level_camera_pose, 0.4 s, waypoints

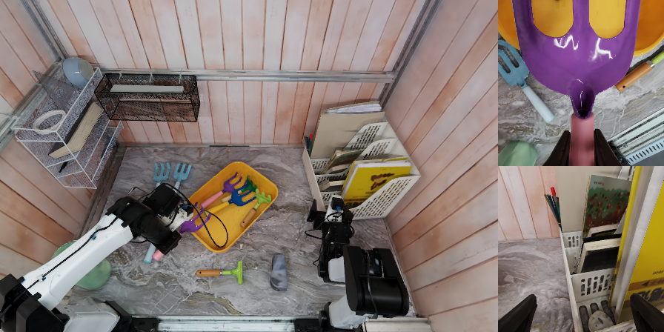R 274 806 449, 15 15 98, 99 -1 -15, 89. L -239 774 302, 9 99 12, 78 0 -63, 21. Camera 933, 0 79 61, 100 0 0
R569702362515515598599499485089 L440694326509599512578500437021

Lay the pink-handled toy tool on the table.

L419707309513599510557500418000
